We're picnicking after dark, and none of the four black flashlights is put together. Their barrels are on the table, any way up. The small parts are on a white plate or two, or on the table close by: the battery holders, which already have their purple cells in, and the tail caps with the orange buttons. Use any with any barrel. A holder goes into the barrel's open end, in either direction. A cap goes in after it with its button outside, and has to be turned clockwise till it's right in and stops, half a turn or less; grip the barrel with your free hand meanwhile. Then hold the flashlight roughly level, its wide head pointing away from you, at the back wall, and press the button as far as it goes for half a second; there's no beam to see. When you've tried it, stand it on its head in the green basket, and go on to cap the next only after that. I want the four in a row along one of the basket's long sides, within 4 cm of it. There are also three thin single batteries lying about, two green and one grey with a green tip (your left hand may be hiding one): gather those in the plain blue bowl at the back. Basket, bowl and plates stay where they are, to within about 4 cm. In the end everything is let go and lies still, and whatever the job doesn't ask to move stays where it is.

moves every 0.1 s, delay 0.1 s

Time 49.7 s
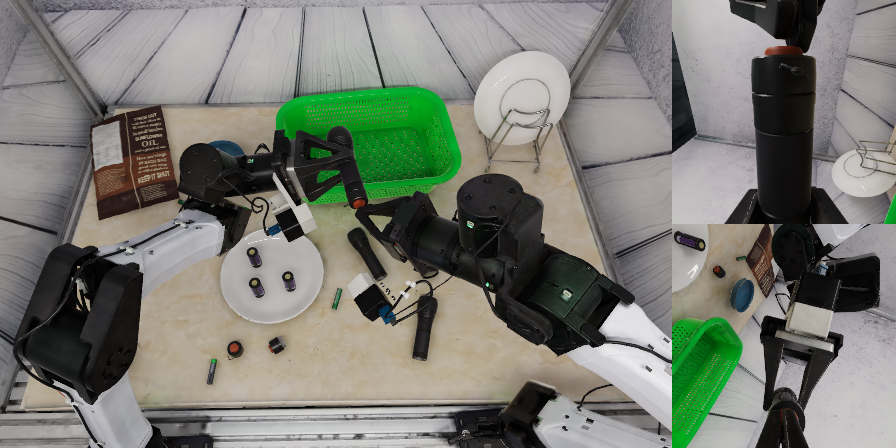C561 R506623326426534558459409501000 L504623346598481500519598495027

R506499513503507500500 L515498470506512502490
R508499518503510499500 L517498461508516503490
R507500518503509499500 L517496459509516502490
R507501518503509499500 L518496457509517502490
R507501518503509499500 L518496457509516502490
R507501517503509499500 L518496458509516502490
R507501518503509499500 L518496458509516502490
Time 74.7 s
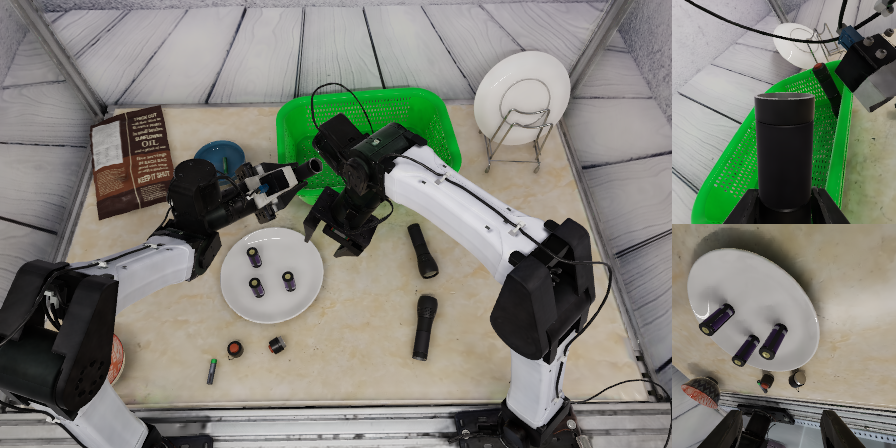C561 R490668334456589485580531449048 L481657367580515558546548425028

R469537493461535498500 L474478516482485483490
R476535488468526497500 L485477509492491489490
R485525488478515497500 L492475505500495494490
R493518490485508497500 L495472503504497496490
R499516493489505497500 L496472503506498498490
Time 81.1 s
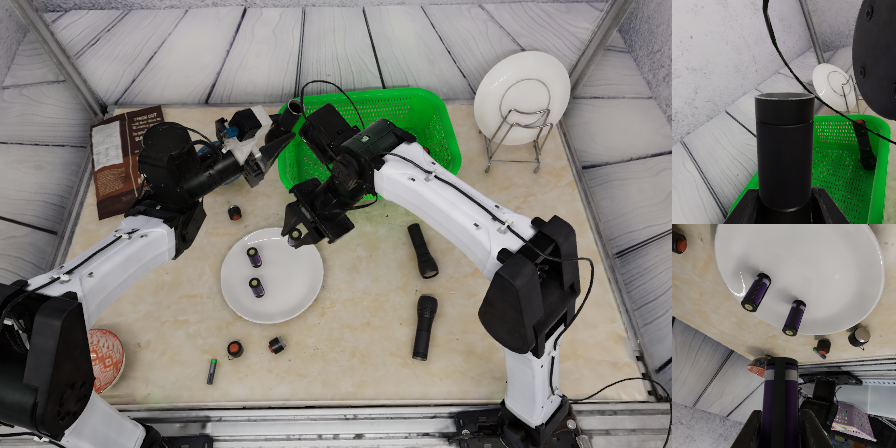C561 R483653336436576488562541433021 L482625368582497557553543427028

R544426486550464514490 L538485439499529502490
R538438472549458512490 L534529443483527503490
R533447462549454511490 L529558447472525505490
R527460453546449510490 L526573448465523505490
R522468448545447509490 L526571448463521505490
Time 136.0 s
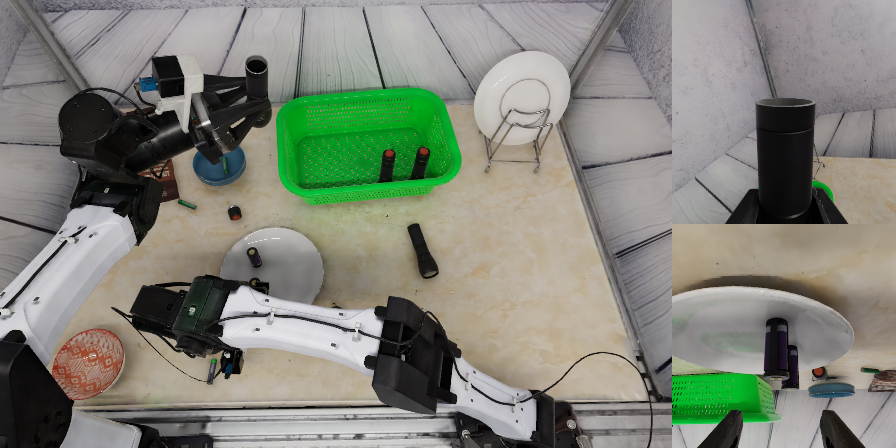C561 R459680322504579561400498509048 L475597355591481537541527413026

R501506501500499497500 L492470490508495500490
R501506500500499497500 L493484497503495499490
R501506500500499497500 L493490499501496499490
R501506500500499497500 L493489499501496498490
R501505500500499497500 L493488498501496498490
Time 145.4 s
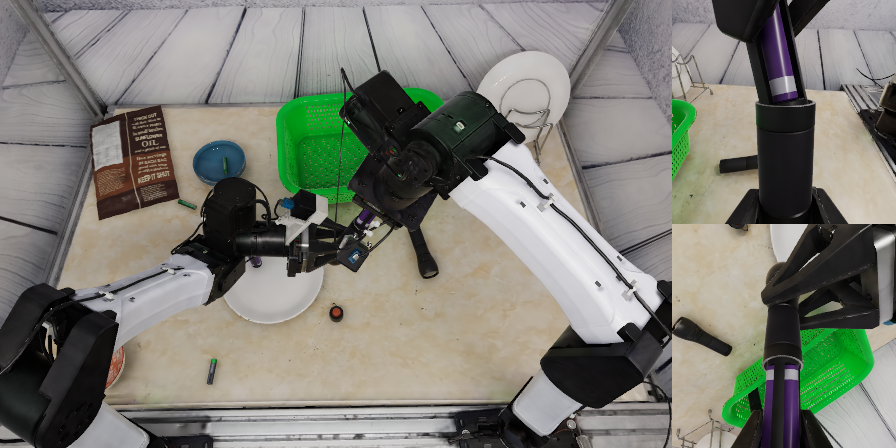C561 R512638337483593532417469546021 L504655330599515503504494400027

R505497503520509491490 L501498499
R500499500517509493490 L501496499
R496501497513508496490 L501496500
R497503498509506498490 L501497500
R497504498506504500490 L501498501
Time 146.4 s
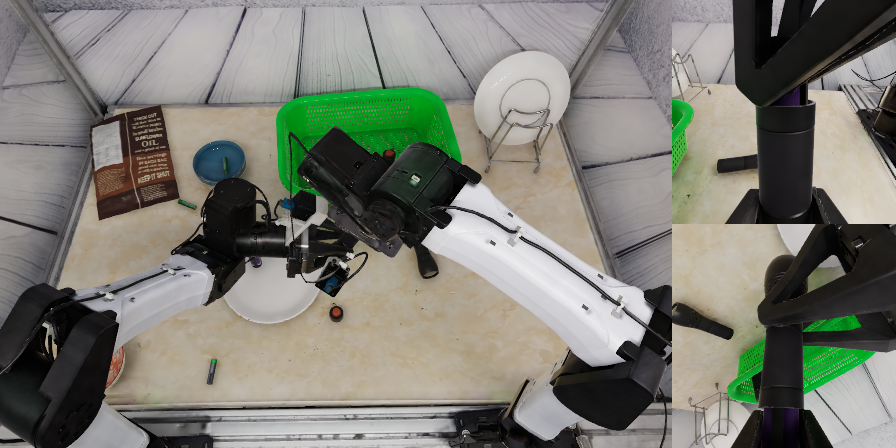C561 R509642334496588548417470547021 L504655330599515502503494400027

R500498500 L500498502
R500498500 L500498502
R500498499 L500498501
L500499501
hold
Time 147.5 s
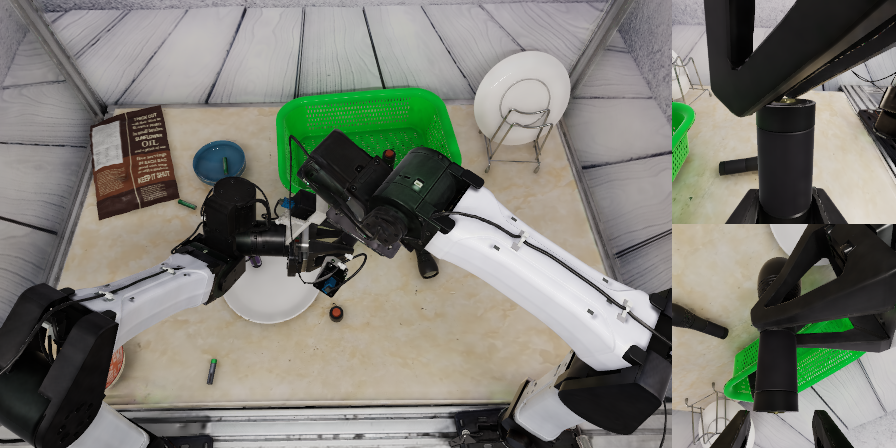C561 R508641334494586550418467546038 L504654330599514502503496400027

R505501500
R505501500
R511497494497501496500 L499502501
R518493488496501493500 L499502501
R510490487495499495500 L490504514501494499490
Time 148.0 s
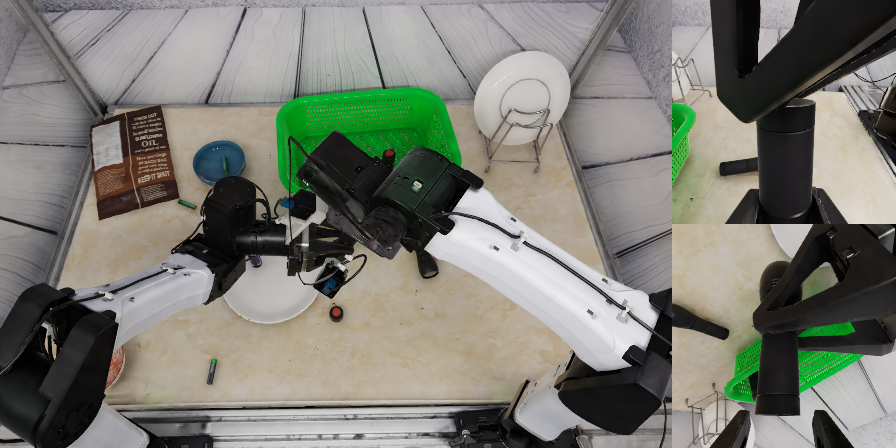C561 R509641334495587549417469547038 L504654330599514502503496400027

R499488488495498498500 L482506526502490498490
R483515487489495498500 L465507544505481496490
R471546484483492497500 L450511558506474495490
R469576479476490493500 L452514552504475495490
R470589474473490492500 L460512541503479496490
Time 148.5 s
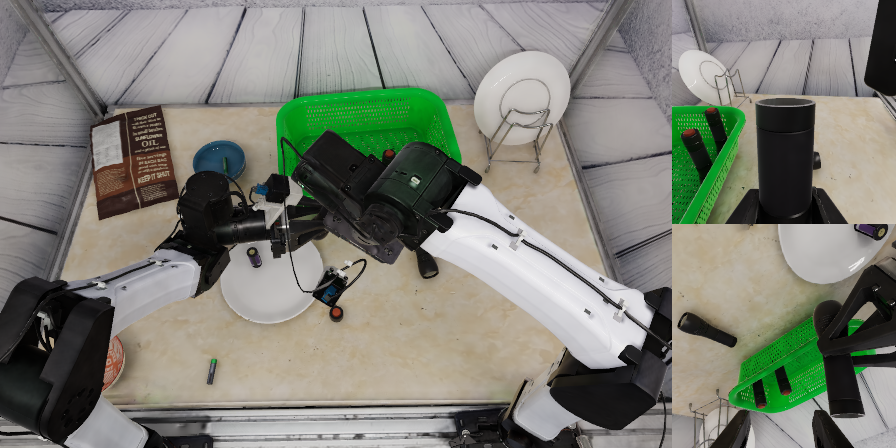C561 R506647328496593537414478546038 L491653346597508524524505403027

R472588470473490494520 L478508522502488497490
R474585468474490497520 L490508510500494498490
R478575472479491499511 L496511504498497499490
R480566477483493501500 L498515502496497500490
R487544485489494501500 L498517502495497500490
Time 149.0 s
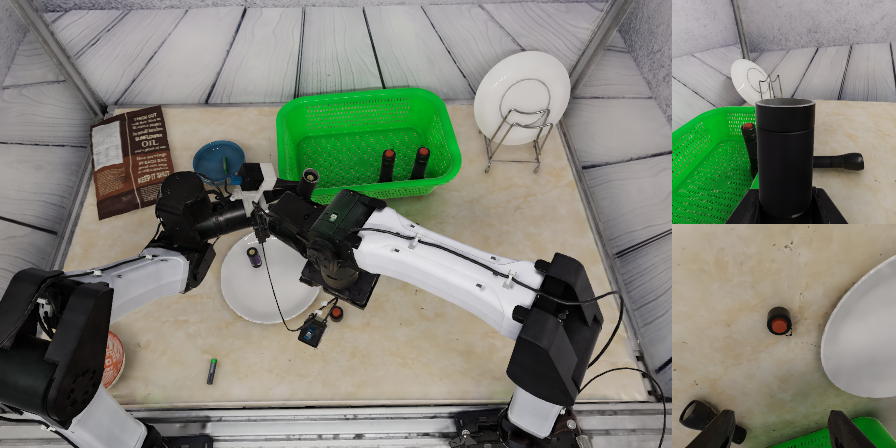C561 R500676319501600510410497543058 L486651351595503532532510406027

R493528490492496500500 L498518502494497501490
R496515494495497499500 L498516502494498501490
R498511495496497498500 L499510501496499500490
R500510495496497497500 L499505500
R501510495496497497500 L500503500
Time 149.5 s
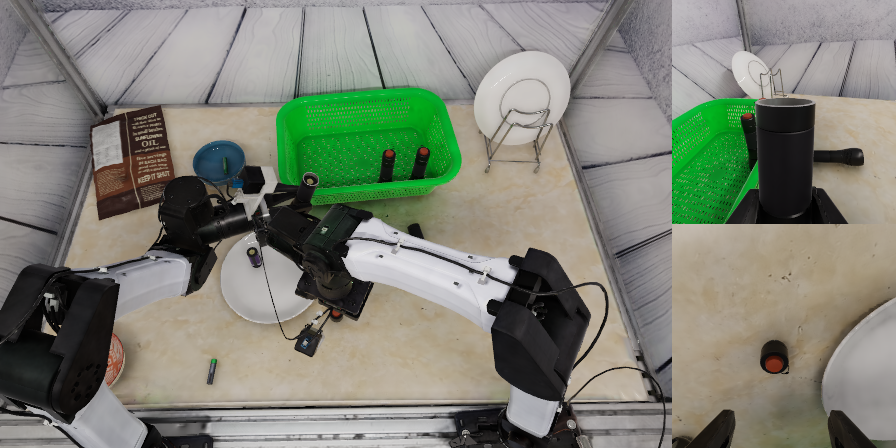C561 R497683316498600504409497542058 L486655351594504534534506406027

R501510495496497497500
R501510495497497497500
R502508496497498497500
R502504496498499498500
R502502497
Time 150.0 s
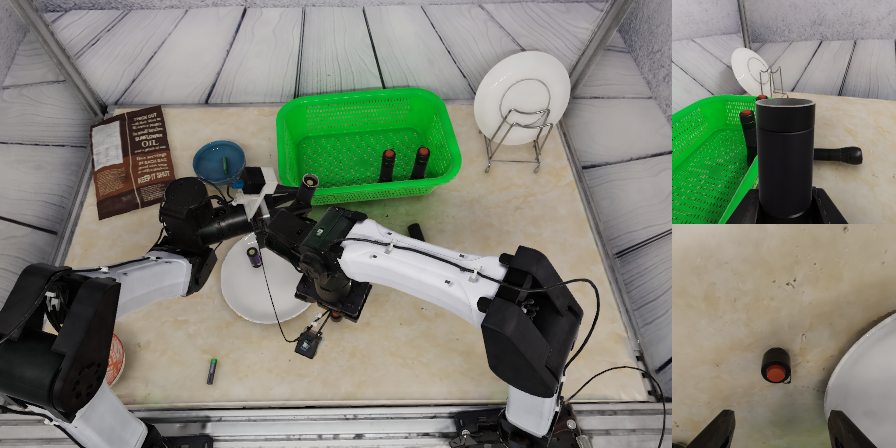C561 R497686316500600502408499540058 L486655351594505534534505406027

R502500498
R502500498
R502500499
hold
hold
hold
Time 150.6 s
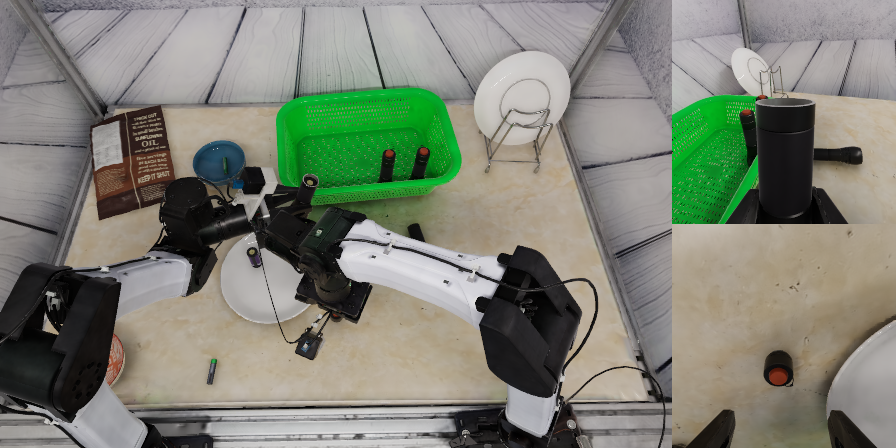C561 R497686315500600501408500540058 L486655351594505534534505406027

hold
hold
R495511505502500503500
R490522509504500505500
R493532507503501504500
R497536506502501503500
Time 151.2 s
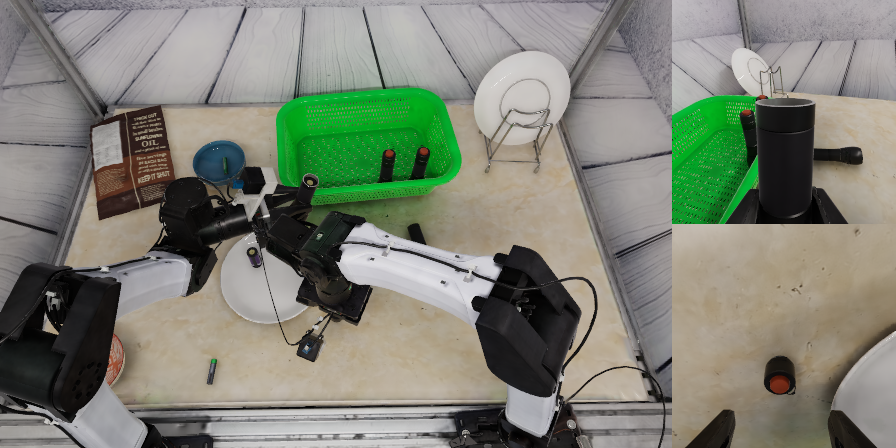C561 R497690315500600501408500540058 L486655351594505534534505406027

R499529504501501501500
R500520503501501501500
R498509505501501502492
R498504504501501502492
R498501505501501502487
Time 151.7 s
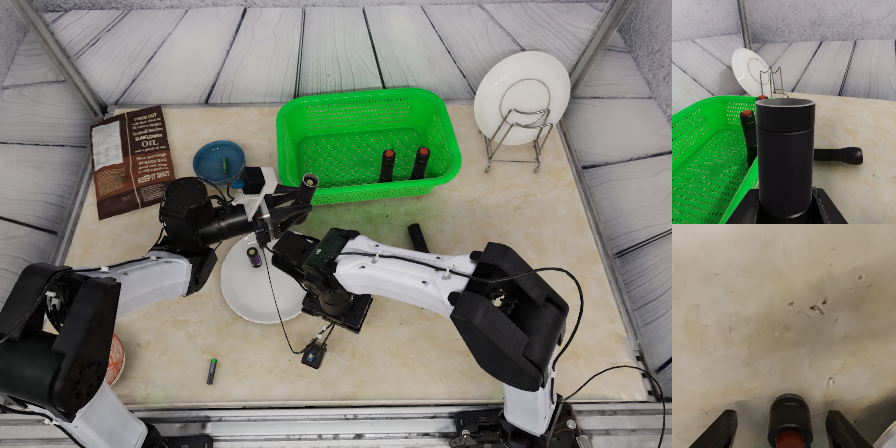C561 R499699314502600500408502540051 L486655351594504534534505406027

R498501505501501502491
R498501504501501502495
R498501504
R498501503
R499501502
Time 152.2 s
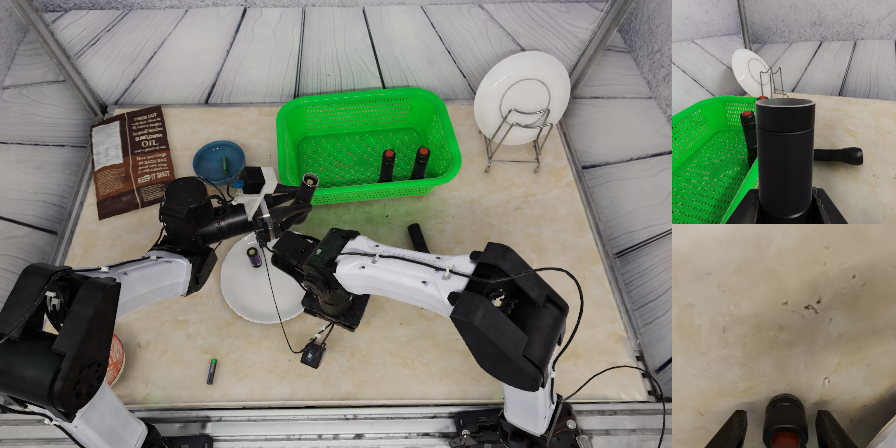C561 R498699314501600500408501540042 L486655351594504534534505406027

R500500501501500501491
R501500501500500500491
R501499501500500500495
R500498501
R500498501
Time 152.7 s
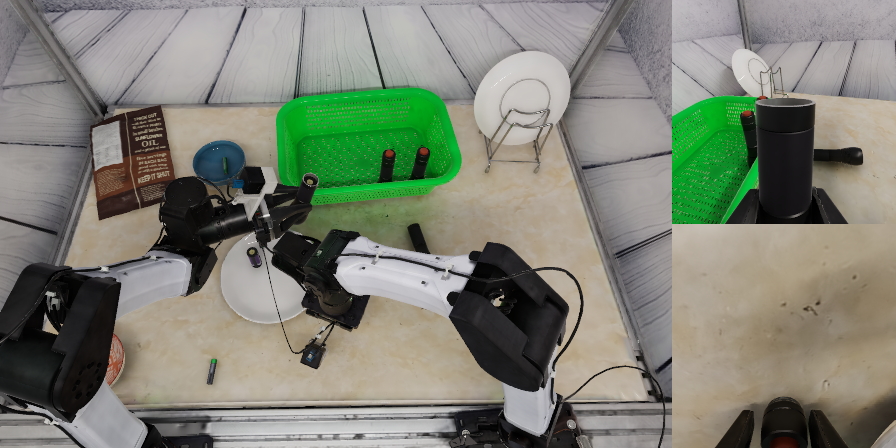C561 R498700314501600500408501540034 L486655351594504534534505406027

R500498501
R500498501500500500467
R500499501500500500467
R499498501500500500476
R499499501500500500476
R499498501500500500476
R506488497499500497490
R512478492497500494490
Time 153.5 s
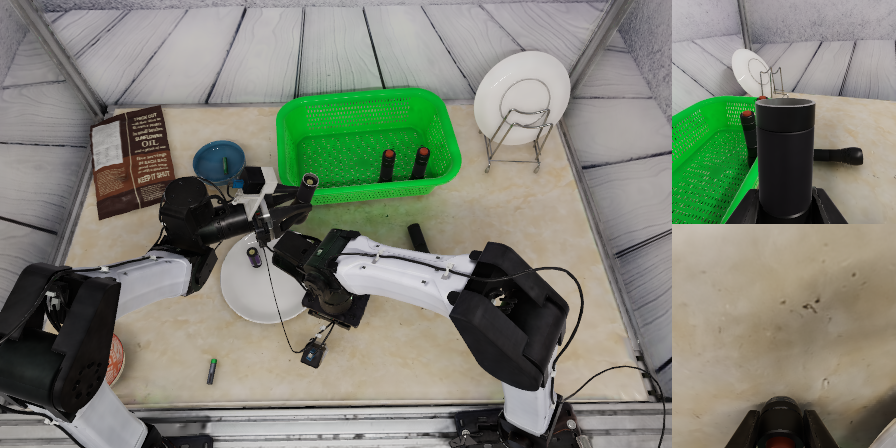C561 R498699315501600500408501540026 L486655351594504534534505406027

R513461489498498495490 L505494495502502500490
R511447487500497498490 L509488490504504499490
R517439477503491500490 L520483474506511498490
R523437467505486500490 L531477458507519497490
R523431468507484504490 L536488447510523498490
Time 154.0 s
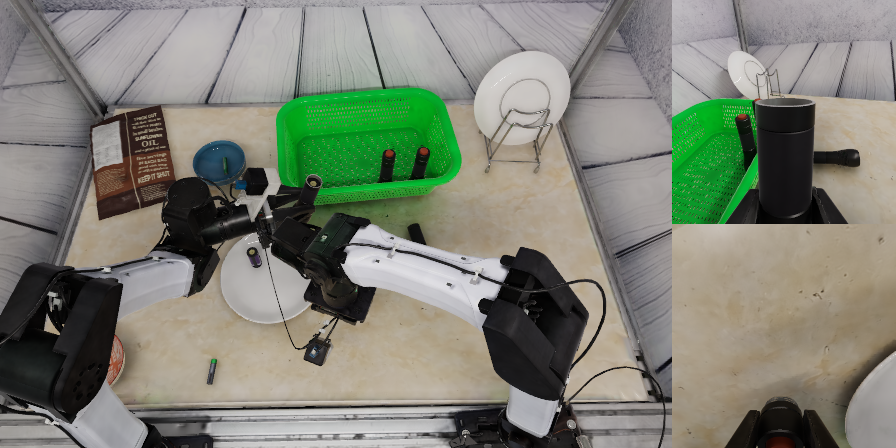C561 R501685312502600500407502537026 L489654349595503530530506405027

R520428476508485507490 L535500442511523499490
R512423496510491512490 L525502452515517500490
R502417511511495517490 L518502462517512500490
R500417526513499520490 L509500477513506500490
R504421536513502520490 L503500486509503500490
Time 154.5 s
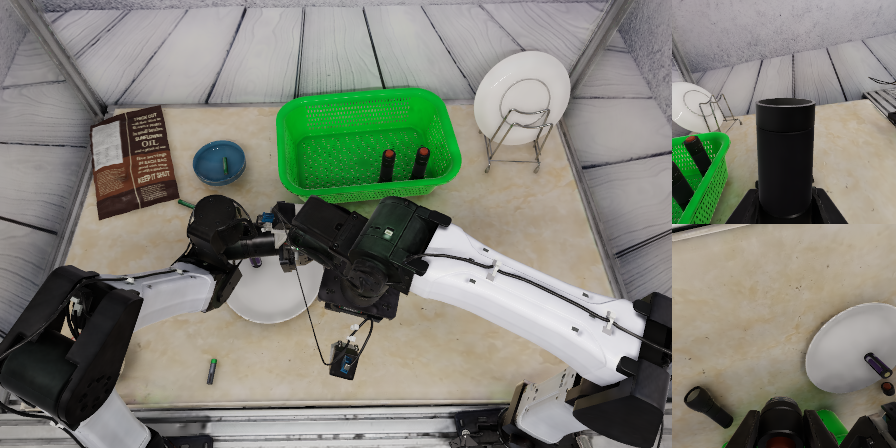C561 R503650310481597514405478523026 L502653332600499508508522403027

R508438541512504515490 L499502490504502500490
R508452542510505510490 L499503492
R504479532505503504490 L499504492
R498502523501501498490 L499505492
R495514511498500496490 L499504493
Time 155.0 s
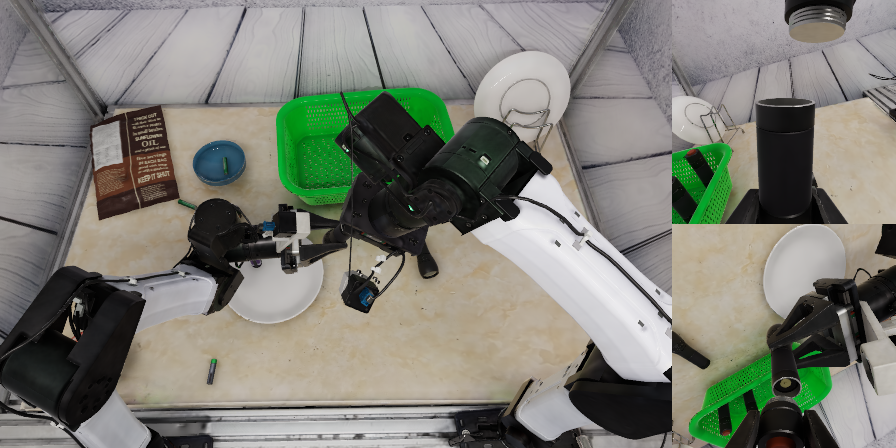C561 R507632325470591527411463527026 L501653331600498507507526404027

R494511505 L500501495
R496502503 L500498497
R497498502 L500497498
R497497502 L500498499
R497498502 L500498499
R497498502 L500497499
R497498502 L500497500
R497498502 L500498500
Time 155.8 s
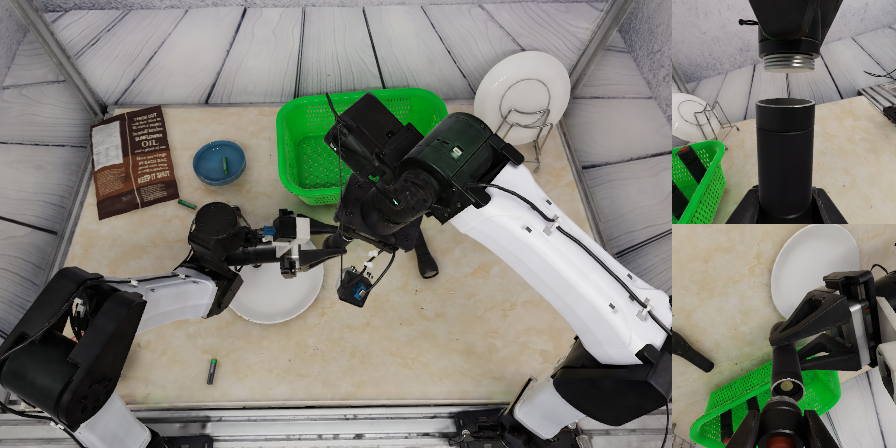C561 R506636326473593525410466527026 L501653330600499506506526404027

R498498502
R500499501
R500499501
hold
hold
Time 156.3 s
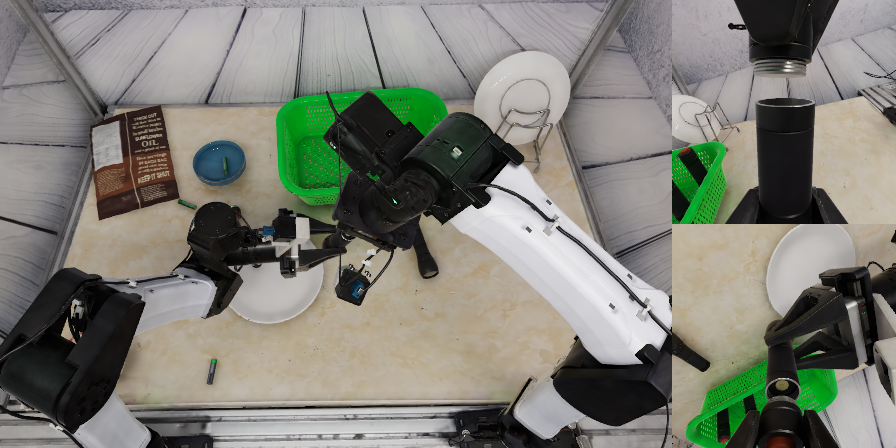C561 R505635327472592526410465527026 L501653330600499506506526404027

hold
R500503500499500499490
R498506499499500497490
R496511500498500496490
R494516501496500495490
R493520502495500495490
R492522502495500495490
R494517501495505497490
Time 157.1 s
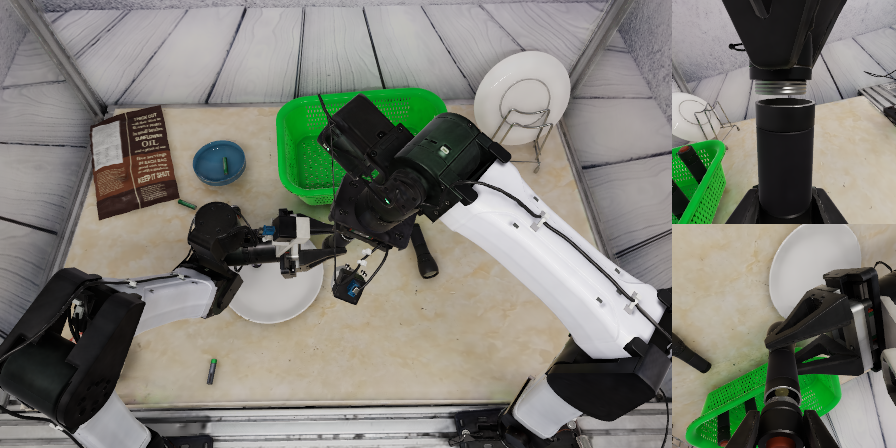C561 R504638327474593524409468527026 L501654330600499506506525403027

R496514501494509498490 L500498499
R497511500490526503490 L500498499
R497511500487540507490 L500498499
R497511500483554510490 L500498499
R497511500480562512490 L500497499
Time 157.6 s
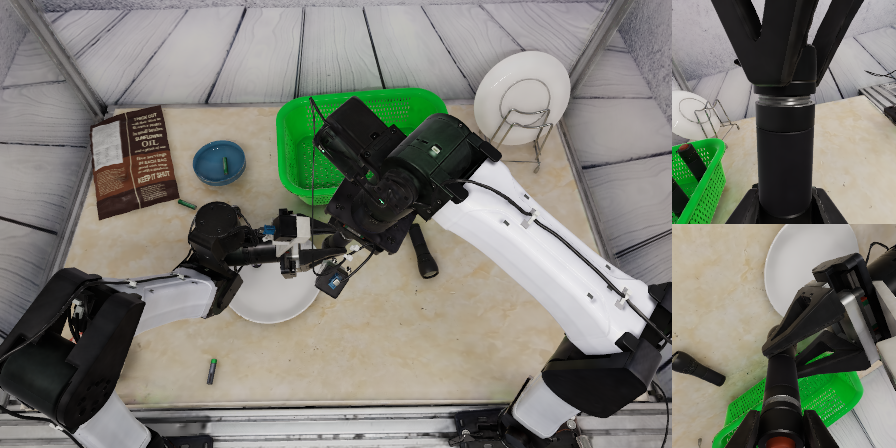C561 R504639328475594523424466556026 L501654330600499506506525403027

R497511500479568513490 L500498499
R498511500478570514490
R499510500478572515490
R499509500478573515490
R499509500478573515490
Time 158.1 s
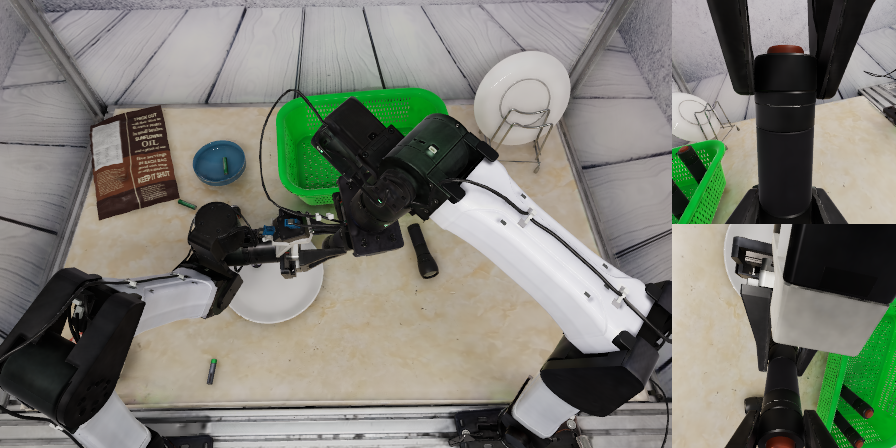C561 R503640327475594523497476597026 L501654330600499506506525403027

R499510499478573515490
R499510499478573515490
R499510499478573515490
R499509499478573515490 L500498501
R499509499478574515490 L500498501
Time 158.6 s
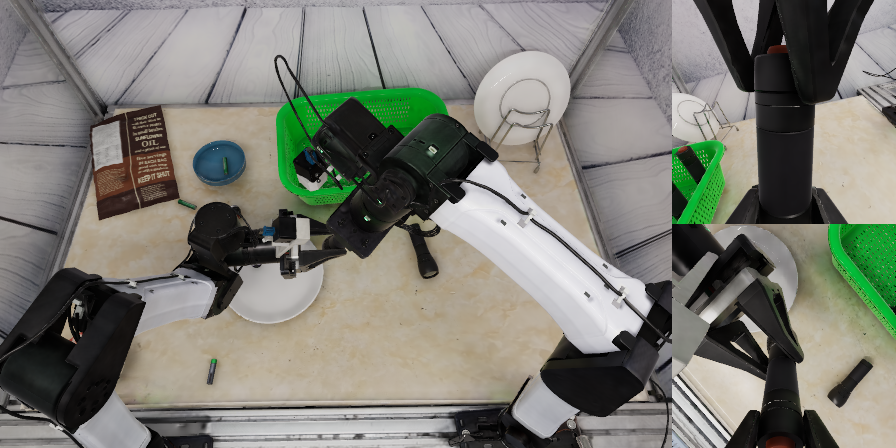C561 R503640327475594522573503568026 L501654329600499504504524403027

R499509500478576516490 L500498503
R500500500500500500490 L500497506502496500490
R500500500500500500490 L499497508502495499490
R499500500501494499490 L499497508502495499490
R500501498 L500498504
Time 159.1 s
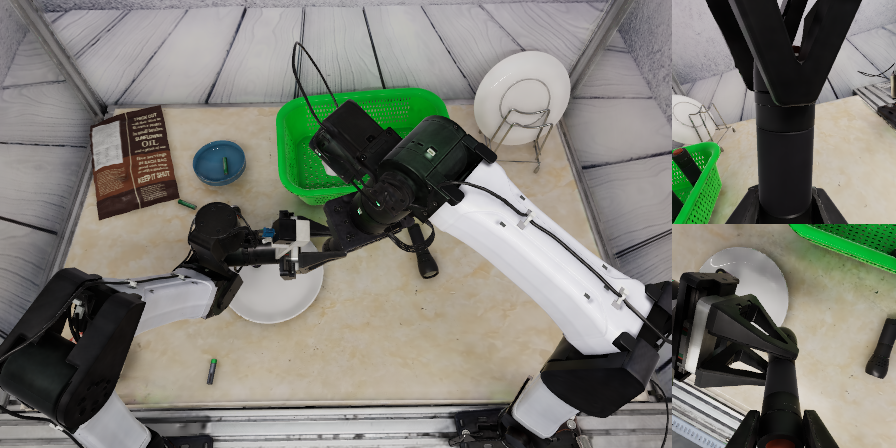C561 R503640327476594524590512543026 L501654329600499504505526404027

R500502497
R500503496
R500505494493512502490
R500508493489523504490
R500509494485536507490
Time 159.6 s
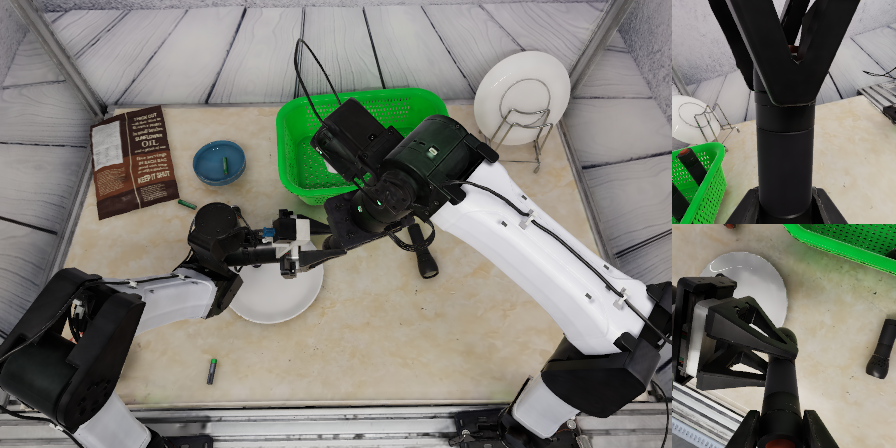C561 R504640327476594524591514539026 L502654329600499504504526403027

R500500500500500500490 L499499502
R500500500500500500490 L499499503
R500500500501496499490 L499499503
R500501498
R500501497
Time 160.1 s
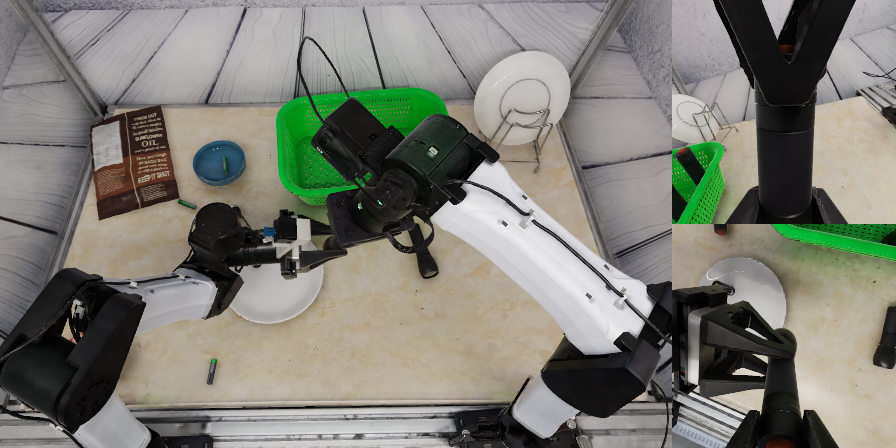C561 R504640327476594524594516531026 L502654329600499505505526404027

R500501497
R500501497499499500526
R500501497499499500526
R500501497499499500522
L500503496498503501490
L501504495497504502490
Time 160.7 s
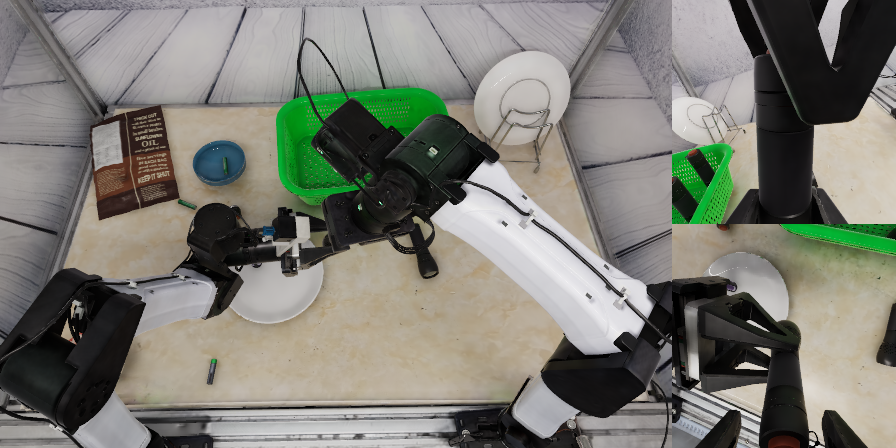C561 R503640326475594522593517531050 L502652331600497508509528404027

L501505495497504502490
R502493500502499501500 L501504495497503502490
R503486498504499503500 L500504497498503501490
R506473494509494506500 L499497503507501500490
R508462491514489508500 L498490509515500499490
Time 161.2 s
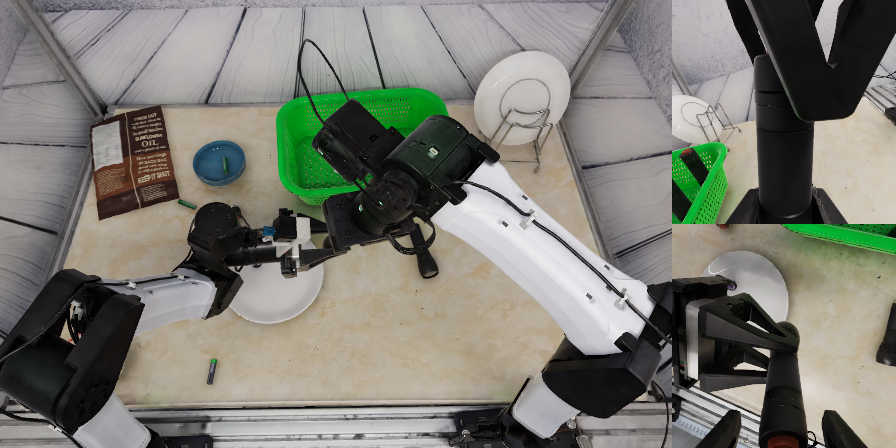C561 R504638326474594523593518532050 L502653330600498506506527404027

R505460489522476507500 L495476520532498498490
R500464490529464504500 L492467529545496497490
R495473493535456499500 L490459532556494497490
R492476496540452497500 L489459531561492497490
R490477499544451495486 L491463525562492498490
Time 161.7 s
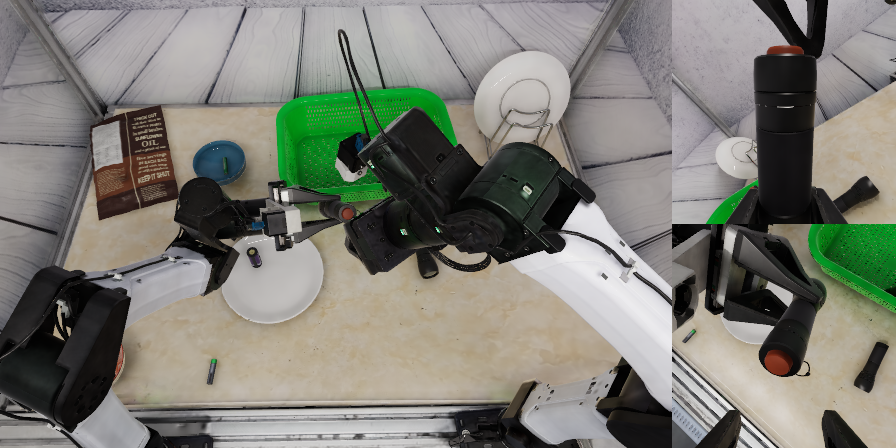C561 R508628319460585534575509566050 L500638337599490506511567426026

R490474500548451494486 L494465522562492498490
R490473500551452492492 L501474513552494498490
R490474500553454491500 L508483506542496499490
R490477501555457489500 L511498502526498500490
R491479502556459489500 L511507502513499500490
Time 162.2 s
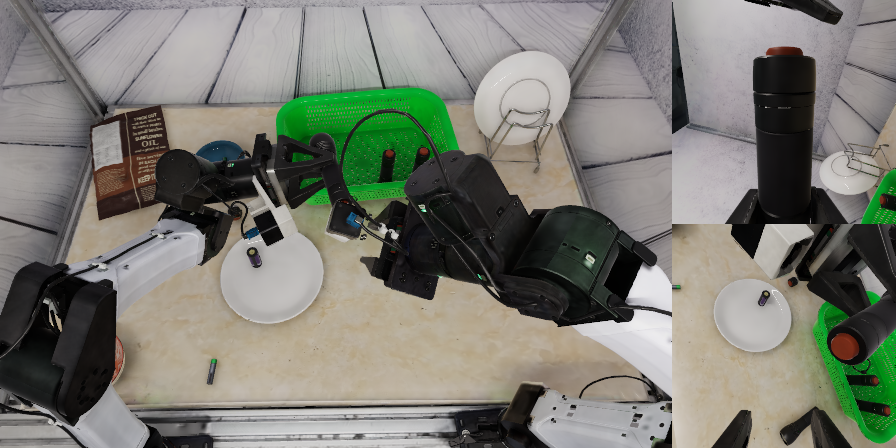C561 R509625314443569545517456588037 L498620342598482501518598492026

R490480503558461487500 L510512503504500500490
R490481503559463487500 L507514506
R487482503560466486500 L504514509
R486484503561468486500 L504514510497498500490
R484483508554474489500 L504513510497498500490
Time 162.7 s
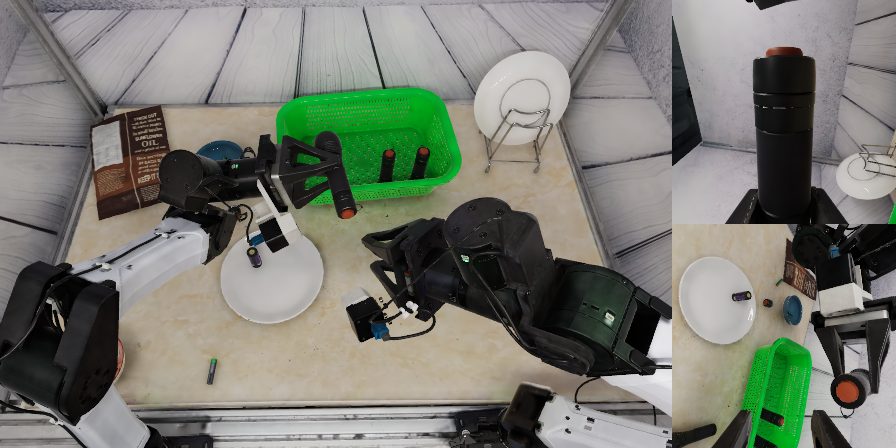C561 R509626312431551552468414541037 L500620340598482498518598498027

R483481513546480492500 L504513510497498500490
R485479516532488496500 L503512509497498500490
R489481515521494499500 L502506507498498500490
R493484512512498502500 L501500504
R494488510507499503500 L500498502
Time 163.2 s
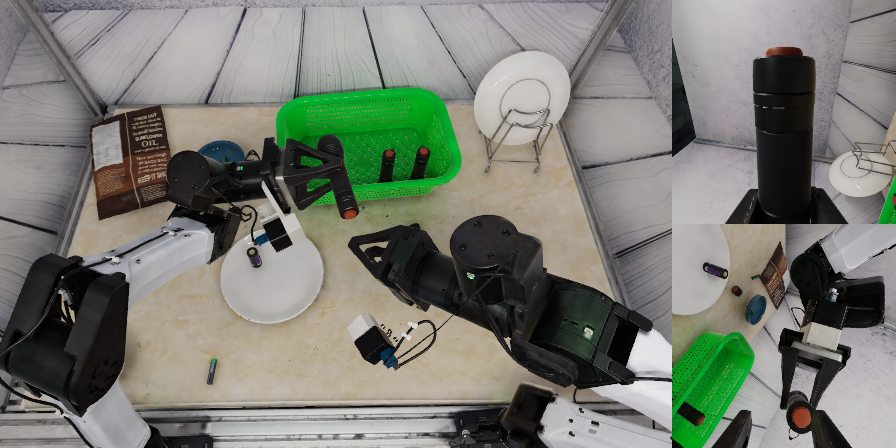C561 R506625315427539556454411502037 L501623342598482499518598496027

R495490508505500503500 L500499502
R495491507503500503500
R496492506503501503500
R496492506502501504500
R497492505502501503500
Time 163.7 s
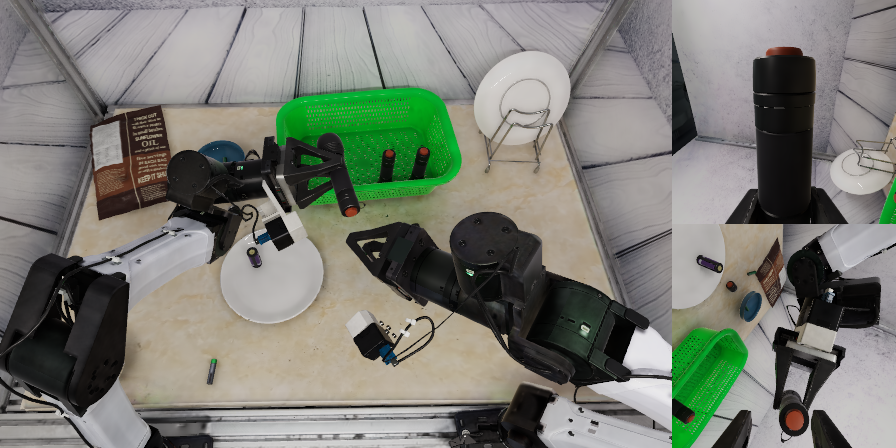C561 R505624316426537556454411499037 L501623343598482500518598496027

R498494504501501503500
R499497502
R500497501
hold
hold
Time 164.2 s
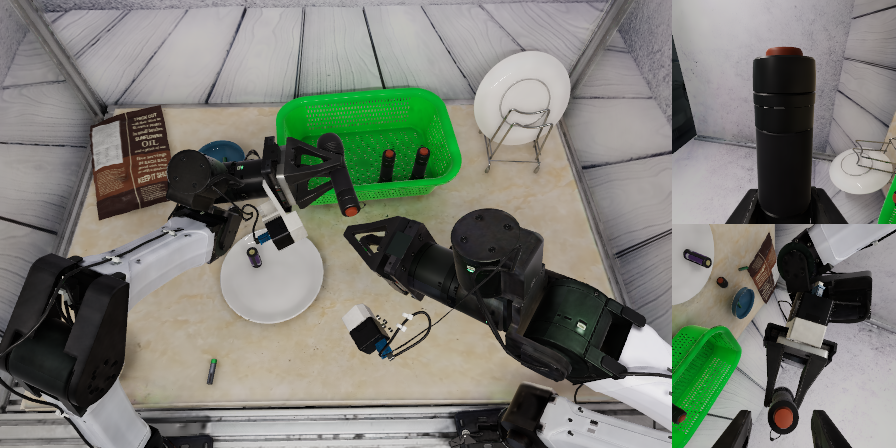C561 R504622317426535557456410498037 L501623343598482500518598495027

hold
R498499504500499501464
R496497509500497502464
R497498514500499501486
R498499516501500499500
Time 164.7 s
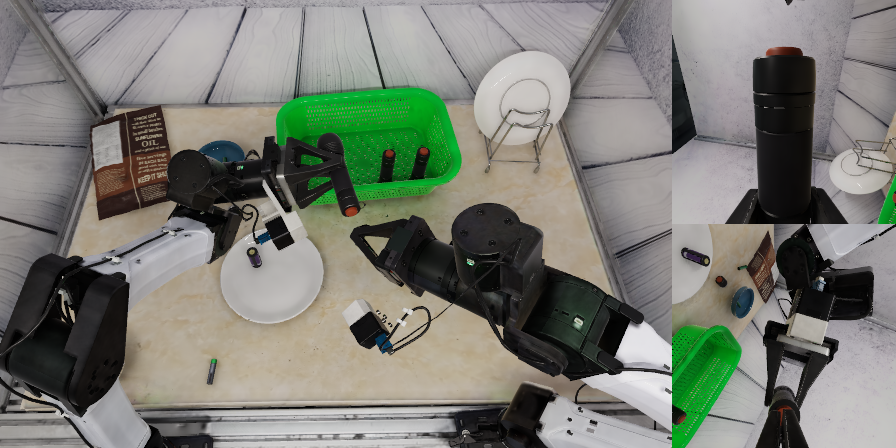C561 R504623319426535557457410499000 L501623343598482500518598495027

R498496510
R499493506
R499490501503499501500
R499489500503499501500
R499489500503499501500
